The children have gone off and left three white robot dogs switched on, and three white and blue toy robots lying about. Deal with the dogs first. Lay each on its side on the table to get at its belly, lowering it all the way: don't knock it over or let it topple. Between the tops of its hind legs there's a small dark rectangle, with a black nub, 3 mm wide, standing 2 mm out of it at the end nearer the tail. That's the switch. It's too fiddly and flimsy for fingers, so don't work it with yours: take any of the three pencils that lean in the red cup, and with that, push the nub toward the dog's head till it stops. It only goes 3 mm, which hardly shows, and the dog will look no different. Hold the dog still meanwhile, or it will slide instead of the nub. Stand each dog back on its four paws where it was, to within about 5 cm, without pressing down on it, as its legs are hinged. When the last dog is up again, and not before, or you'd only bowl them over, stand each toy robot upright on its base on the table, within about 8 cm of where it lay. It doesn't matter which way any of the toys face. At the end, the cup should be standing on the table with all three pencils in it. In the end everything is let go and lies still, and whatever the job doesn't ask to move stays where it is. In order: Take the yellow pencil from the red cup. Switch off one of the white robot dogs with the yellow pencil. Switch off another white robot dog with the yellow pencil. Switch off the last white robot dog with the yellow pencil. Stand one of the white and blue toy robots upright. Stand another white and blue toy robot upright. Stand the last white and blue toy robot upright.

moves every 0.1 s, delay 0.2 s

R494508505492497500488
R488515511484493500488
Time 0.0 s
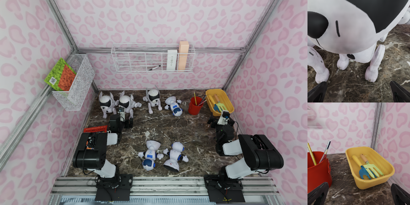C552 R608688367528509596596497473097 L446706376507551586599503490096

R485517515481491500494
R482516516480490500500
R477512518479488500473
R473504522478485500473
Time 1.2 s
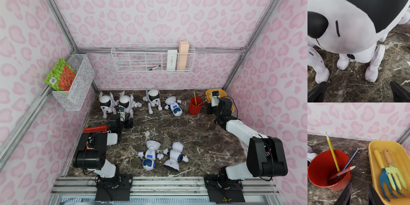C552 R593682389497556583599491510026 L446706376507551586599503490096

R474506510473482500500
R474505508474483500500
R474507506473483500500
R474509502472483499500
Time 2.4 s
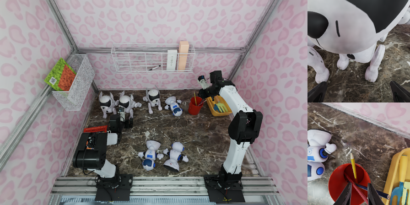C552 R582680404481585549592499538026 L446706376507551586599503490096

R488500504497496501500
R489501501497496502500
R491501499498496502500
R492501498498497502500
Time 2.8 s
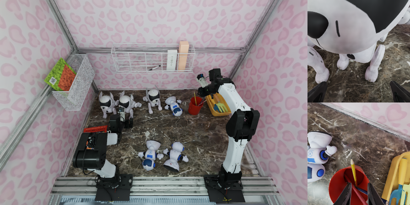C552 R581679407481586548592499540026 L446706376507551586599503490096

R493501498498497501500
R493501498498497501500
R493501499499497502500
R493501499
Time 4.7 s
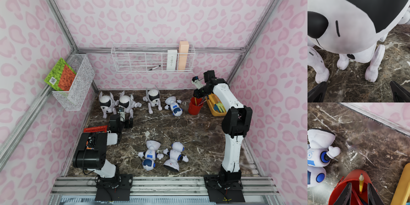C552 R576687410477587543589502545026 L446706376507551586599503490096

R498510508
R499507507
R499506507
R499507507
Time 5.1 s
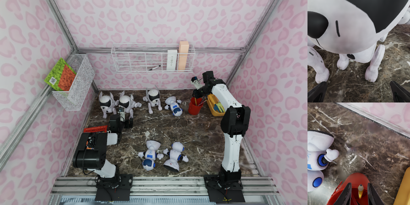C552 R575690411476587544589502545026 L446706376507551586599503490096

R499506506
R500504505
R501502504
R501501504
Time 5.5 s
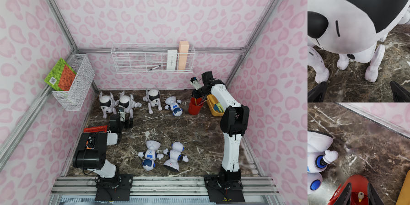C552 R574691412476587544589501545026 L446706376507551586599503490096

R501502503
R502502501500501499473
R502503500500501499473
R502503499499501499491
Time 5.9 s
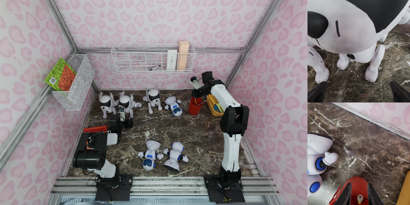C552 R574691413476586545589501545009 L446706376507551586599503490096

R501503499499501499495
R501504499499500499495
R501503499499500499495
R501503499
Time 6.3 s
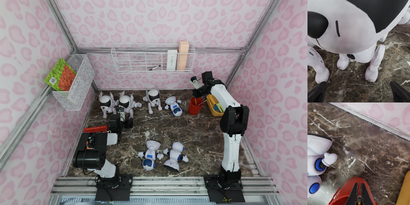C552 R574691413477586546590501544006 L446706376507551586599503490096

R501503499
R501503499
R501503499
R501503499
R501503499
R500503499
R500503499
R501503499
R500503499
R501502499
R500503498
R500502499
R500502499
R501502499
R500502499
R500502499
R501502499
R501502499
R500497499
R499493499497500500495
R498484504501501500495
R497476508504501501495
R495465510512503501495
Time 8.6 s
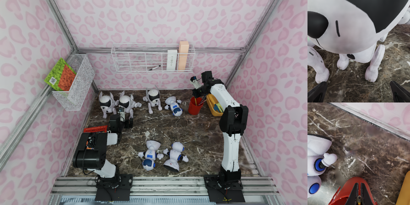C552 R574691414477587544590501544006 L446706376507551586599503490096

R493453512518504502495
R492445510521504503495
R492437510523504504495
R492425506524504505495
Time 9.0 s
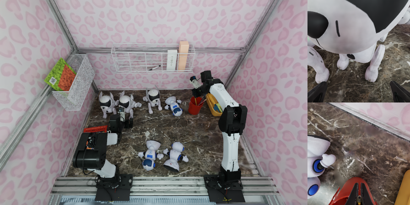C552 R574691414480586547590498543006 L446706376507551586599503490096

R494427506522503505495
R496421502521503505495
R497417499521503504495
R498415493519503504495
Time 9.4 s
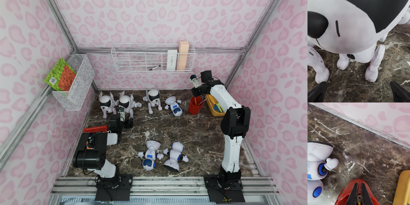C552 R573683415480581555591495540006 L446706376507551586599503490096

R497426494517503504495
R498423492517503504495
R499421491517503504495
R499428492516502504495
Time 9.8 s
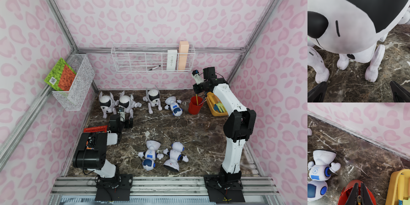C552 R573671413482576562592491538006 L446706376507551586599503490096

R498415493520502505495
R498423495519502505495
R497412495522502506495
R497422495520502506495
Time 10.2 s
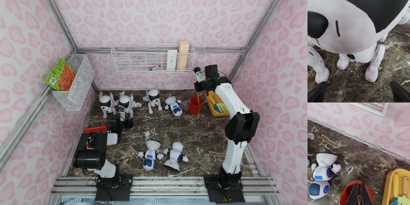C552 R573664412482573566593490536006 L446706376507551586599503490096

R484423491523500509495
R471425487525497511495
R474433489523497511495
R473434491524497511495
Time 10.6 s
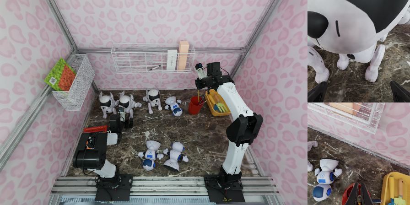C552 R570656411480567572593489536006 L446706376507551586599503490096

R471443489524496513495
R465451482523494514495
R456451478523492515495
R465444485523494514495
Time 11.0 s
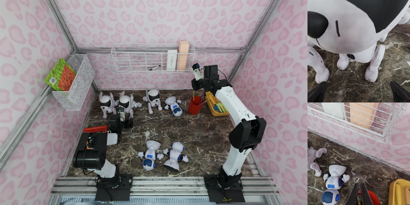C552 R559656406473559576591491539006 L446706376507551586599503490096

R467445485523494515495
R467450482522493516495
R462457477521492516495
R468453481520493515495
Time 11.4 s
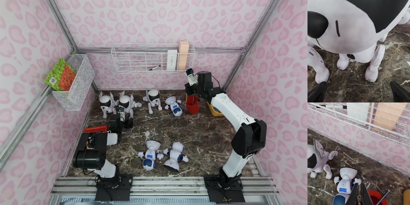C552 R550657403466552578590493543006 L446706376507551586599503490096

R468452482520493515495
R468453482521493516495
R464457478521492517495
R471453482519493515495
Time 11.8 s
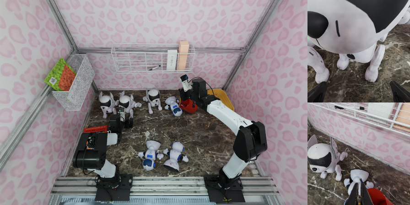C552 R540662398458546578587495549006 L446706376507551586599503490096

R472453483520494516495
R471452483521494517495
R466460479521493517495
R473456483519494516495
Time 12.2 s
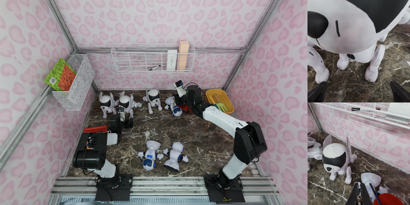C552 R529667391449538577583497556006 L446706376507551586599503490096

R474456486519495517495
R473461486519496517495
R467471482518495517495
R474472486515496515495
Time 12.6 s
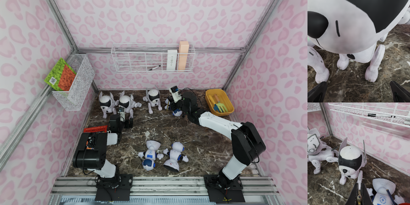C552 R519668386442527577579498561006 L446706376507551586599503490096

R476473487516497516506
R477470486517497518500
R472474482518497519500
R477471484515497516500
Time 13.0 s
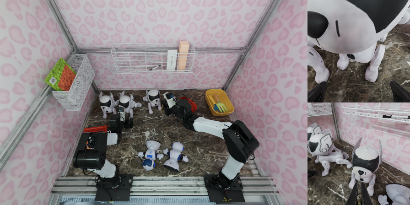C552 R512673382438520575577498564006 L446706376507551586599503490096

R481473486513497515508
R484475489512498514500
R481485486510497512500
R483488485508497510500
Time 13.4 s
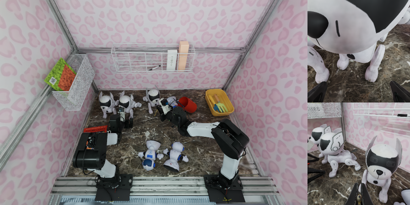C552 R504678378433513573574498567006 L446706376507551586599503490096

R486485487507497510500
R489479491507498511500
R493485494507499511500
R496490495507499511500
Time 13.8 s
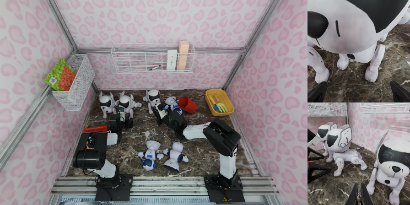C552 R498684374430510571571498570006 L446706376507551586599503490096

R500502494504499507500
R504514493500500503500
R512523486493500496500
R519532479487500490500
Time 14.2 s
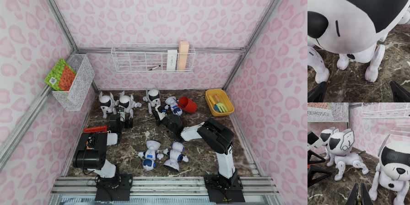C552 R497685373430502571571498570006 L446706376507551586599503490096

R519534479485500488500
R521537477483500486500
R520538477483500485500
R520537477483500486500
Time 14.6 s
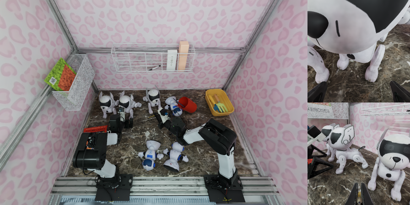C552 R503691368431512571571498570007 L446706376507551586599503490096

R517530480485500488500
R513515484490499493500
R509500488494500497500
R506489491497500500500
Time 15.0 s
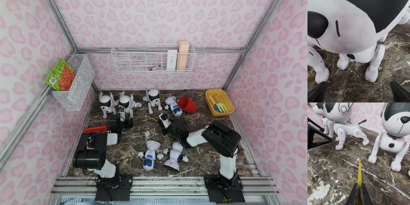C552 R508705363435534568571498570007 L446706376507551586599503490096

R502481494500500503500
R502481495500500504500
R502482495500500504500
R503483494500500503500
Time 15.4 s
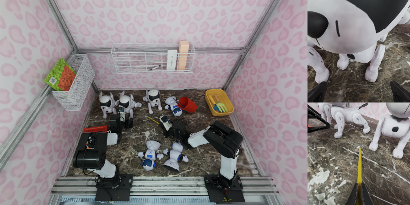C552 R510708361436540566571498570006 L446706376507551586599503490096

R503484493500500503500
R503483494500500503500
R501482496500500504500
R500480497501500504500
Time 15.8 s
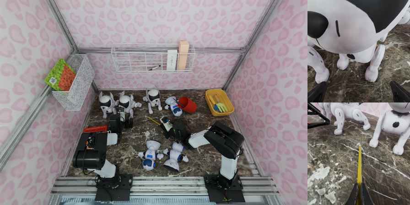C552 R511710359437542565571498570006 L446706376507551586599503490096

R499479498501500505500
R498479498502500505500
R498478498502500505500
R497478499503500506500
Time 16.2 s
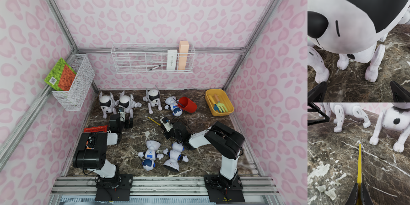C552 R512710358438544564571498570006 L446706376507551586599503490096

R496480501503500506500
R496484502503500505500
R497489502503499503500
R497491502503499503500
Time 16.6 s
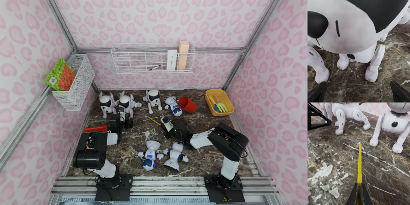C552 R512707358437543565572500570006 L446706376507551586599503490096

R498493502502499502500
R498495502
R499497501
R499498501
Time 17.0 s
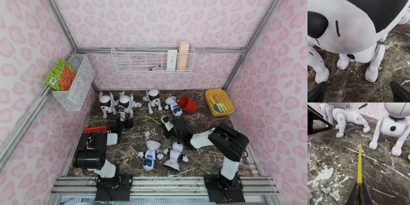C552 R512706358436540565572500570006 L446706376507551586599503490096

R499498501
hold
hold
hold
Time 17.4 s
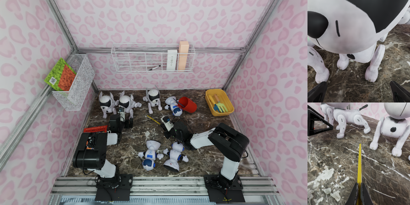C552 R511705358436540565571500570006 L446706376507551586599503490096

hold
R500498501501500500490
R500496501
R507493495498501498495
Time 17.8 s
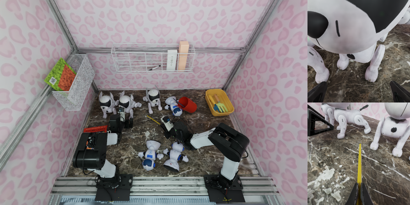C552 R511705358435540565571500571006 L446706376507551586599503490096

R514490488495501495495
R524488484491505492495
R532494482486508489495
R540501484481514485495
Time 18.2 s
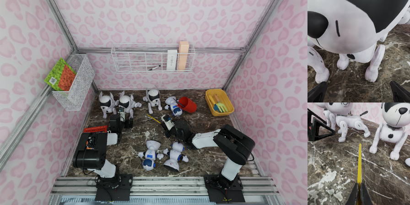C552 R513696357435538565571500571006 L446706376507551586599503490096

R545506487476518482495
R553497490475521481495
R560486490475522482495
R565480494475523482495
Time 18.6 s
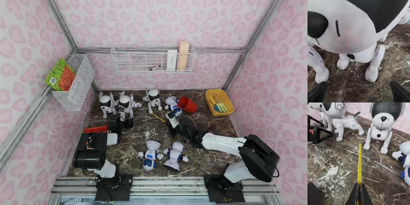C552 R521687353445552566578503562006 L446706376507551586599503490096

R566480499475524483495
R559480508475524483495
R553480514475524484495
R544484518477523484495
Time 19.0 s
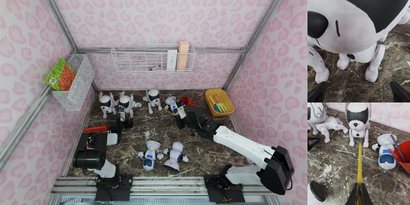C552 R536669357463565567590506544006 L446706376507551586599503490096

R537490518479522485495
R531499515481519486495
R528500515483516488495
R524510517486512490495
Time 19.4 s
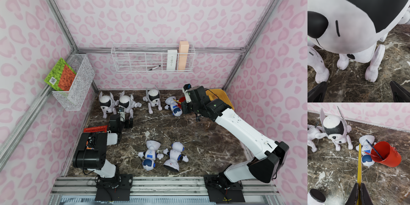C552 R544655367480574564597505525006 L446706376507551586599503490096

R521519519489509492495
R516525511490506492495
R512527510491504493495
R508525509493502495495
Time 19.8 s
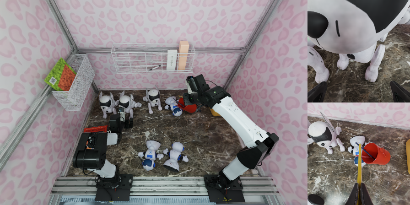C552 R550653373489579560599502515006 L446706376507551586599503490096

R508524510494501496495
R508524510494501496495
R506524509494501496495
R504525508494501496495
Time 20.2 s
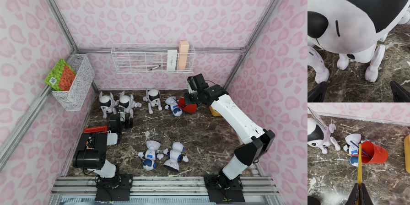C552 R552656376491581558599501513006 L446706376507551586599503490096

R504525507494501496495
R505524507494501496495
R506525507494501496495
R505523506494501496495
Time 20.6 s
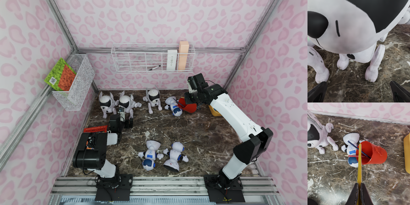C552 R553658377492582557599501513006 L446706376507551586599503490096

R503521504494500497495
R502520502494500497495
R501519502495500497495
R501518502495500497495
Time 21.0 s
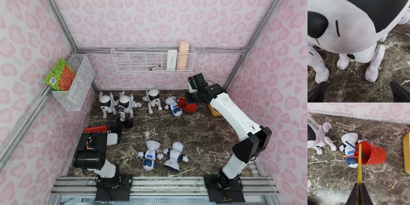C552 R554659378492582556599501513006 L446706376507551586599503490096

R502518502495501496495
R502516501496501497495
R502511499497501498495
R502505498
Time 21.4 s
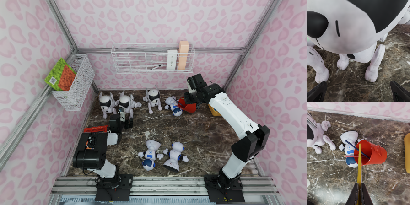C552 R553663379493584554599500513006 L446706376507551586599503490096

R502502498
R502502498
R502502498
R502502498
R502500499
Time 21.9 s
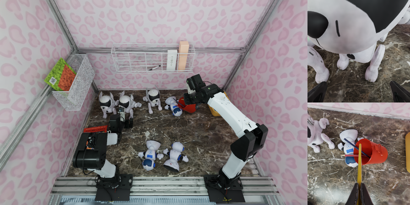C552 R553664379494585553599499513006 L446706376507551586599503490096

hold
hold
hold
hold
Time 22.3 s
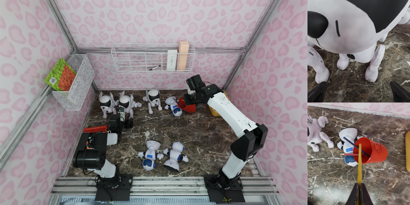C552 R554664378494585552599499513006 L446706376507551586599503490096

hold
R507499501
R513499502
R518498503500499501495
R518495502501497501495
R513492501502496502495
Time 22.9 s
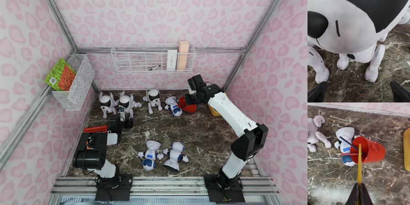C552 R558666379497586551600498510006 L446706376507551586599503490096

R509490499503495503495
R506488500503496503495
R506488501503496503495
R506488501503496503495
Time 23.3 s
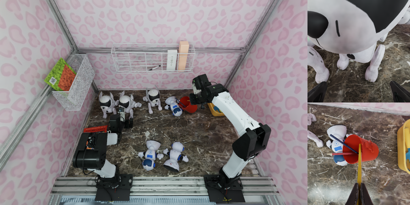C552 R564667380498587550599497510006 L446706376507551586599503490096

R507488501503496503495
R508488500504496503495
R507488500504496503495
R507489500504496503495
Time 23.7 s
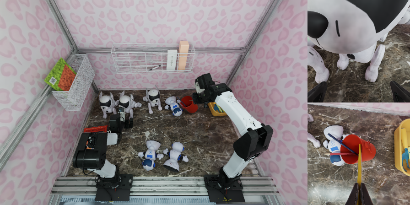C552 R569666381498587550600497509006 L446706376507551586599503490096

R507490502504496503495
R507492502504496503495
R507492502504496503495
R507491502504496503495
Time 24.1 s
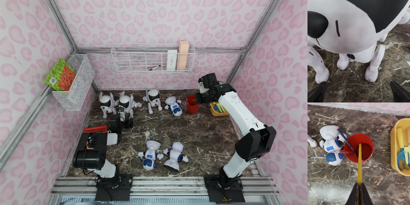C552 R574667381498587549600497509006 L446706376507551586599503490096

R507490502504496503495
R507490502504496503495
R507491502504496503495
R502490502504495503495
